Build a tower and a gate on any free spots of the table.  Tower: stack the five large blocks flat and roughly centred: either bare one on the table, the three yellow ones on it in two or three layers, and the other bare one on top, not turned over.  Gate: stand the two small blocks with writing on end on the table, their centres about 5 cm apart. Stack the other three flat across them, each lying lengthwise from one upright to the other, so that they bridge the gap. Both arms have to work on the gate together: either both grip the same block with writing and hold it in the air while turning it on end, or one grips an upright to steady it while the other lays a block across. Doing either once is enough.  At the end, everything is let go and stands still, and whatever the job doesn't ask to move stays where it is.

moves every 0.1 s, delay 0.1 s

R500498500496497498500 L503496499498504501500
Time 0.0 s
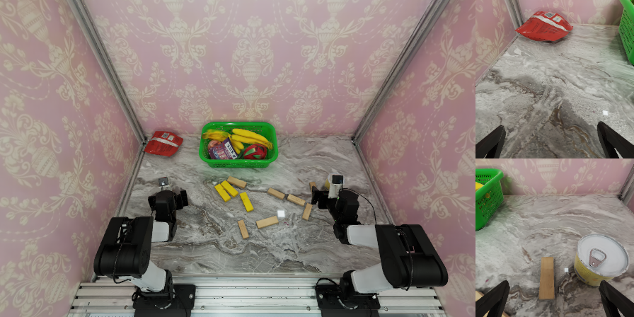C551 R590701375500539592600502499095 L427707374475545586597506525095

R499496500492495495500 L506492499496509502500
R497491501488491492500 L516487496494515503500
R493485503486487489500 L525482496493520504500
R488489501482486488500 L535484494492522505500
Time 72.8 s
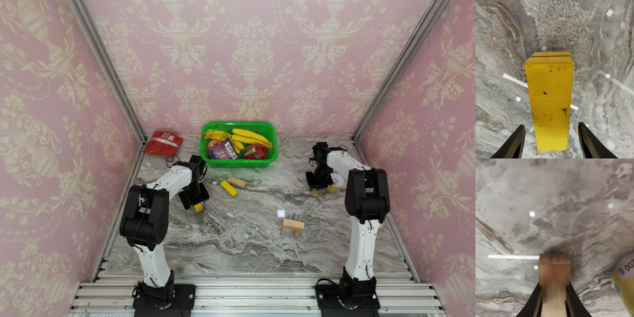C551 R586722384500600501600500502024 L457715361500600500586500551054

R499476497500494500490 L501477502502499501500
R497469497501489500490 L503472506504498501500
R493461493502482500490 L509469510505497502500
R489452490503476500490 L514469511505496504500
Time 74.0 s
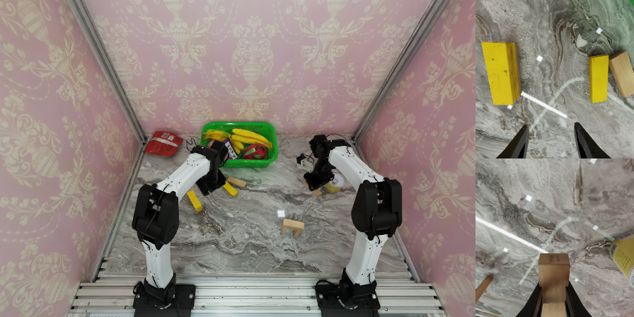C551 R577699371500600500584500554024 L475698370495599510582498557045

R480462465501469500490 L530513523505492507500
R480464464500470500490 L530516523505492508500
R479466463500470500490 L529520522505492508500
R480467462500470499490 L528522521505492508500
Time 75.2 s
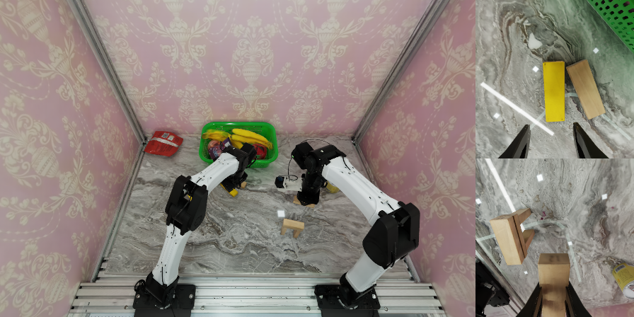C551 R560684348501600498530502595024 L492709381485597518574499567043

R495494491503495502490 L501518505501499503500
R495496491503496502490 L501516504501499504500
R494496492503497502490 L501516502500500504500
R494496492504497502490 L500516502500500504500
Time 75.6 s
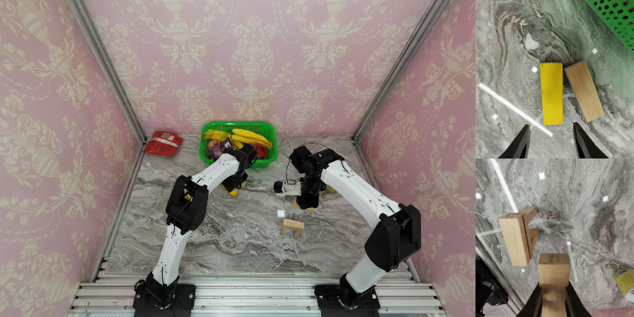C551 R560686345502600497526502597024 L493710382485597519574498567043

R494495493504498502490 L500514502500500503500
R495493494504499502490 L501508501
R497491497504499502490 L501503500
R498490498504500502490
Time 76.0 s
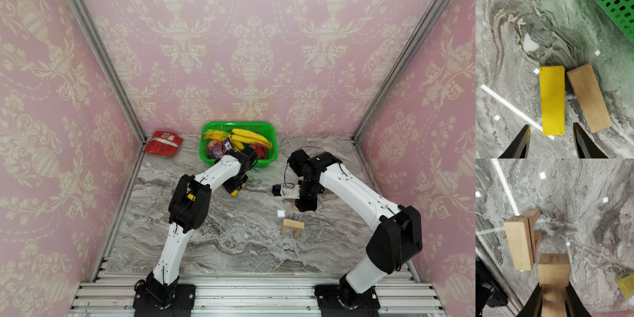C551 R558687344502600497524502597024 L493713382483597519574500567043

R498490497503499502490
R499490497503499502490
R499490497503499502490
R499491497503499502490
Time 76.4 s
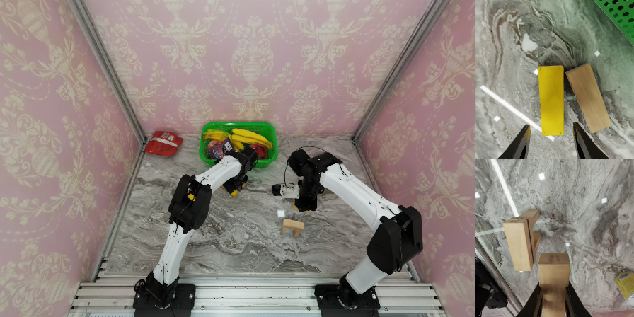C551 R558686344501600499524501597024 L493714382482597519574500567043

R499495497
R499499498
R499501499
R499501499
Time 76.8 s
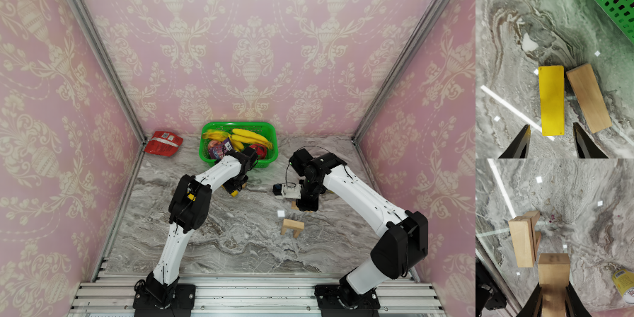C551 R558684343500600502524499597024 L493714382482597519574500567043

hold
R496508493 L500506501
R492515487 L499513502
R489519483 L500514502
R487516486 L501514502
R488512491503502502490 L502509502
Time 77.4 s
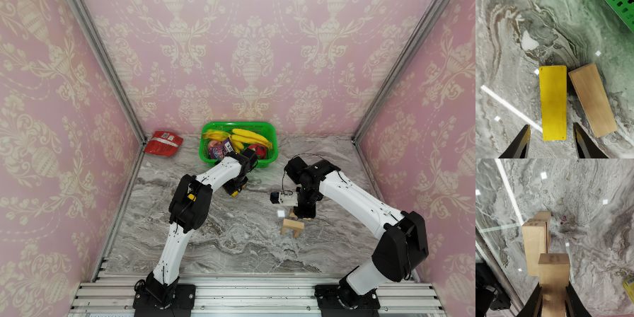C551 R556690338502600498521502598024 L492716382482597519574501567043

R489510494503503502490 L502505502
R491508496503503502490 L501503502
R492506497503502502490 L501503502
R493504499503502502490 L501503501
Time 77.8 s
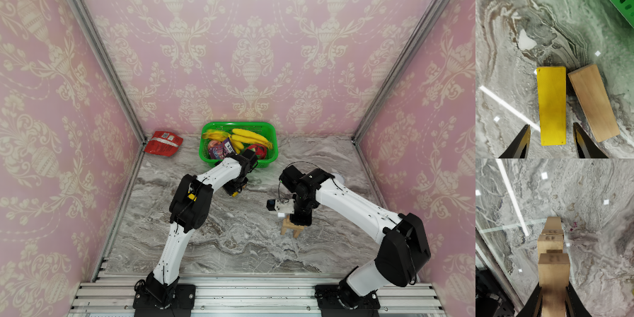C551 R553694334502600498522502598024 L493717382482597519574500567043

R494502500503502502490 L501503501
R496501501502502502490 L501502500
R497500502502502502490
R498499502502501502490 L500505501
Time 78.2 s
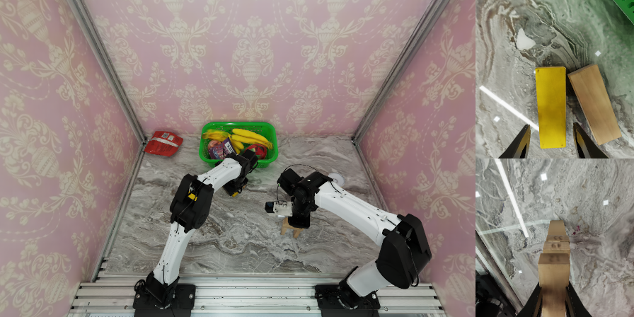C551 R552695333501600499522501597024 L493718382482597519574500567043

R498499502 L499510501
R498498502 L499513501
R498498502 L499514501
R498499502 L499509502
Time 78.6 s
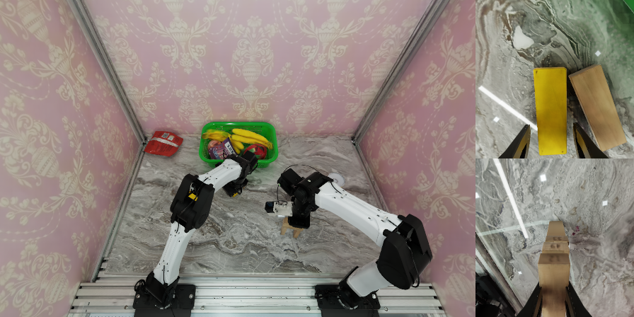C551 R552695333501600500523500597024 L493721382482597519574500567043

R499499501 L499503502
hold
hold
hold
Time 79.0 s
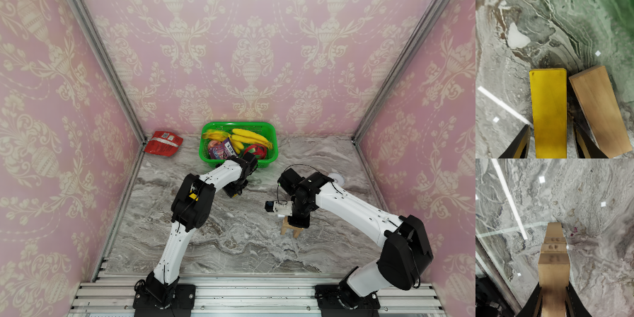C551 R552695333500600501523499597024 L493722383482597519574500567043

hold
hold
hold
R500500500500500500525 L498500500500499501460
R500500500500500500525 L499500500500499501460
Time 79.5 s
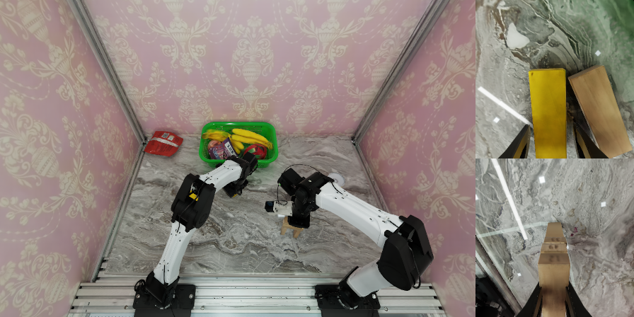C551 R552695333500600501523499597025 L493722383482597519575500566036

R500500500500500500522 L499500500500499500472
L499500499500499500472
L499500499500499500472
hold
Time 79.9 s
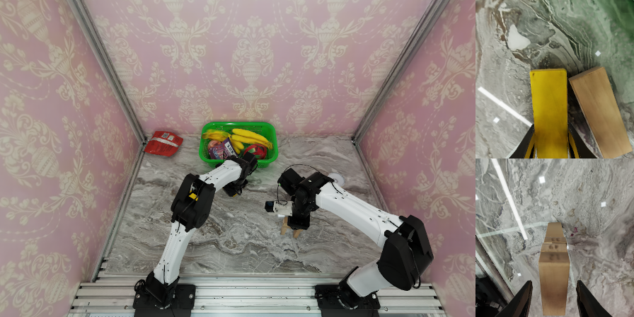C551 R552695333500600501523499597048 L493722383482596519575500567029

hold
R500492500 L500492499
R500484500 L500484499
R495472505501501504500 L498473497500501500490
R490463512503502509500 L496463495500503500490
R482467521504503512506 L493455495502505499490
R477476527504503514506 L491446494503506498490
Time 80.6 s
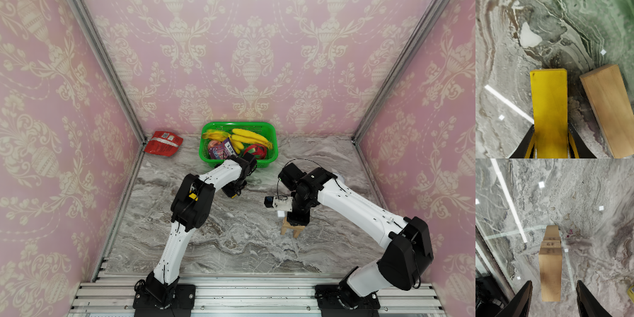C551 R549688336495600503524498597049 L491721380480597516575505566029

R474485530504503513500 L489444493504507497490
R470495535503503513500 L485450488503507498490
R467501539503503514500 L482458484502508499490
R465503543504503515500 L481463483501508499490
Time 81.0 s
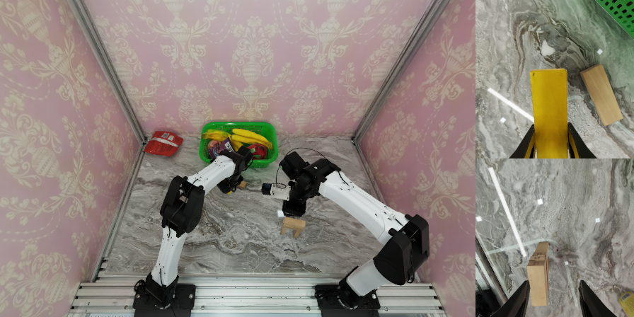C551 R543684343483598507527498596053 L487709378482596519578502563029

R472501535504502512500 L487469488501507498490
R470501536505502513506 L486470489502507498490
R468502538506503514506 L484471487502507498490
R465505544506503515500 L480470483502507498490
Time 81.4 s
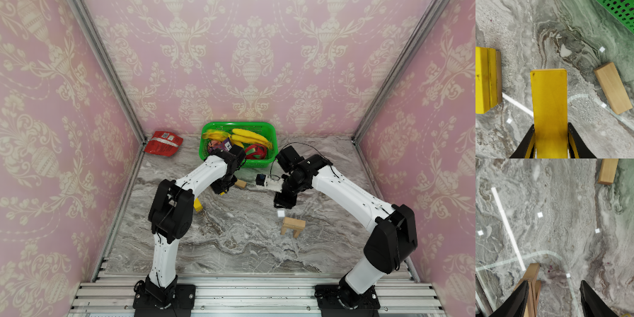C551 R536685352472596510530499595057 L480703374481596518580504559029

R471504537506503512500 L486472489503506497490
R470505538506503513500 L487478492504506496490
R469504540507503514500 L487487492503507497490
R465508545507503516500 L484492491502507497490
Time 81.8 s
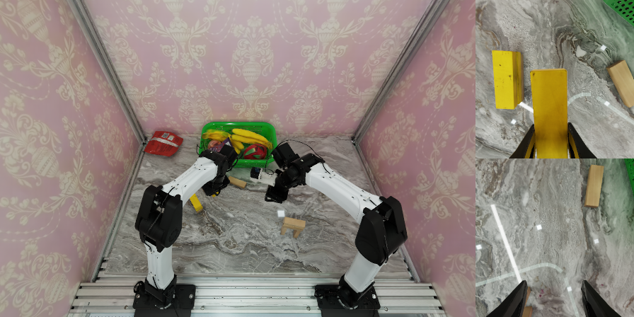C551 R528688360463592514533499595058 L473699369482597519582505557029

R471506539506503513500 L491490497504506496490
R471506539506503513500 L496491502506505496490
R469505541507503515500 L498493505506504496490
R465508546508503516500 L496497504506504496490
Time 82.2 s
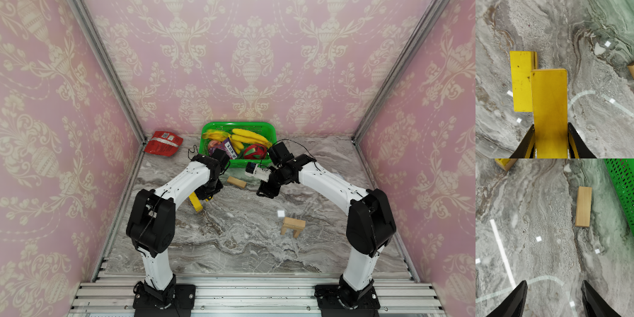C551 R521692368454587518535500593058 L468701366482597517584506554029

R472508539507502513500 L498495505505503496490
R471509538507502514500 L502490506506503496490
R470509540508503515500 L506485509506503495490
R467512544509503517500 L507485507506503496490
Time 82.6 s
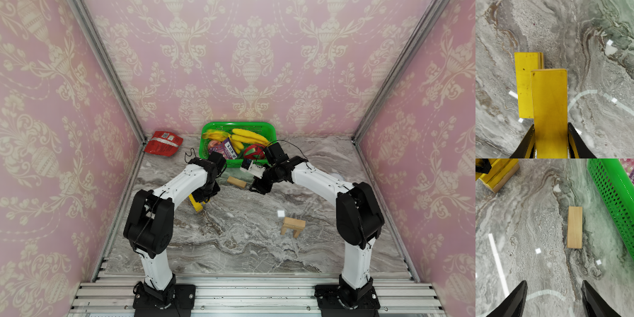C551 R514697377445581522538500593058 L465703365482597517584507553029

R473511537507503514500 L506485506506502496490
R476511532507503513500 L506485506506502496490
R479508529508503513500 L505487505505502497490
R480511527508502513500 L504492503503501498490
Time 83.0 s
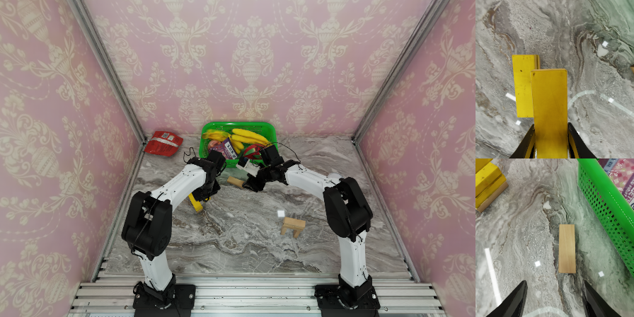C551 R508703384438573527541501591058 L466701366484597520585503552029

R484517522506502511500 L503498502
R488517517504501508500 L502500501
R491515514503501505500 L502500501
R492511512503501504500
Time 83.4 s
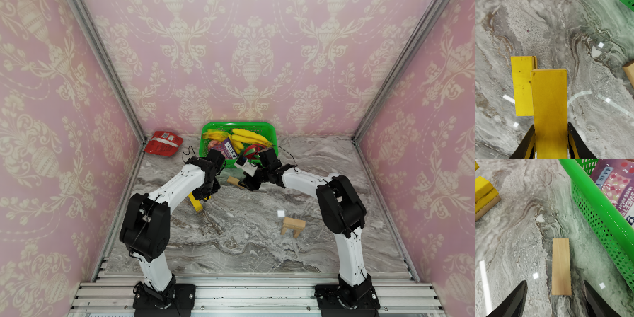C551 R504706389432567531542501591058 L466700366485597522585501552029

R493512510502501503500
R493514509
R494517509
R494517509
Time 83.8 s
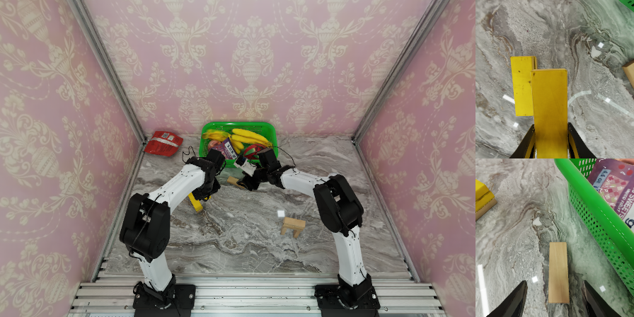C551 R503708390431565532543500590058 L466700366485597522585501552029

R495514508
R496509508
R496506508503500502500
R496506508
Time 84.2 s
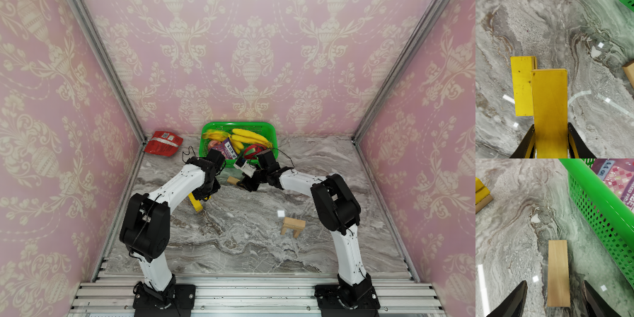C551 R503710390432566532543501590058 L466700366485597522585501552029

R497506507
R498507505
R499503504
R498499503
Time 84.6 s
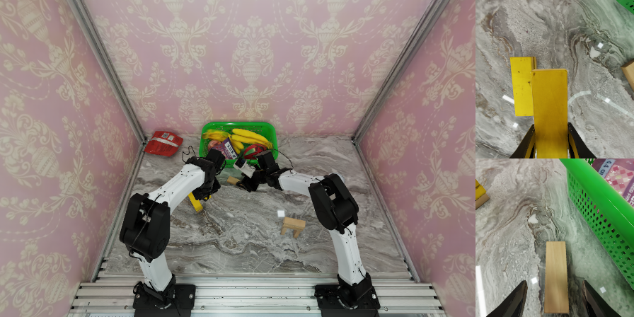C551 R502712391431565533543500590058 L466699366486596522585501552029

R499497502
R499497502
R499498501
hold
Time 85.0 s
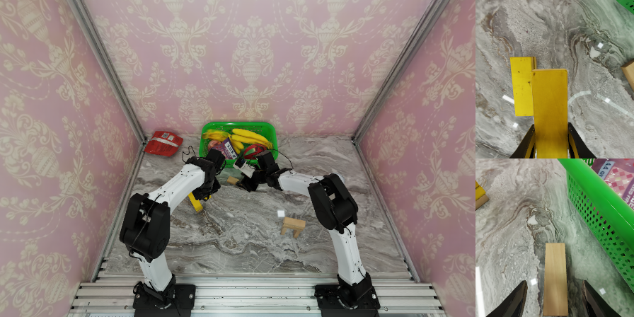C551 R502712392431564533543500590058 L466699366486596522585501552029

hold
hold
hold
hold
hold
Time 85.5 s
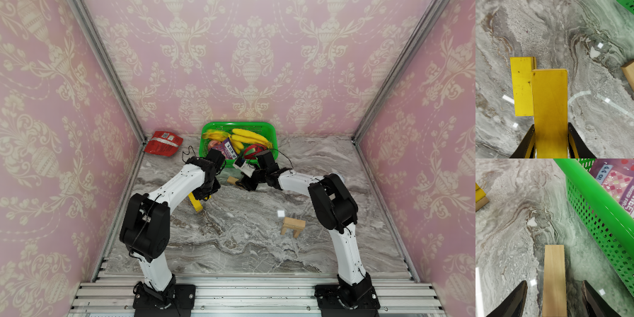C551 R502712392430563533543499590058 L466699366486596522585501552029

hold
R498509501 L489511498
R495516502 L479521496
R494517503 L477524494
R494517503 L476522493
R492512504501500500500 L480515497502503499490
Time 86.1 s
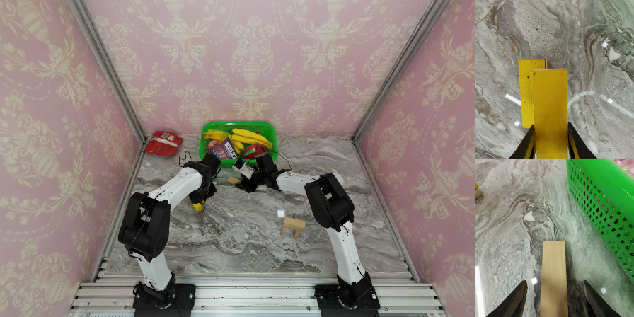C551 R501717393431565532543501590058 L461706365484597519584504553029

R491507504 L485510499503503498490
R491505503 L488506499503503498490
R493502501 L494500500503503498490
R495500501 L498498499503502498490
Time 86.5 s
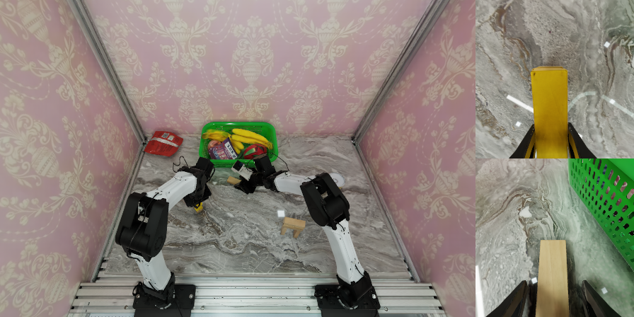C551 R500721393431565532542501591058 L456711365484597520585503553029

R496498501 L499498497
R497497501 L498497496
R497498501 L498497495
R497498501 L498497495
